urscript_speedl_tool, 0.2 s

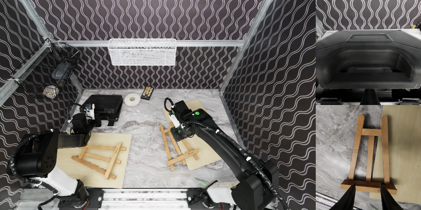R 105 639 316, -11 97 23, 91 0 42, 39. L -387 716 496, 2 40 91, 100 0 -3, 0. Camera 800, 0 78 63, 100 0 0

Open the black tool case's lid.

speedl(in_tool([0.000, 0.000, 0.000, 0.00, 0.00, 0.00]), a=5) # right
rq_move(147) # right
speedl(in_tool([0.070, 0.000, 0.011, -0.01, -0.02, 0.00]), a=5) # left
rq_move(255) # left
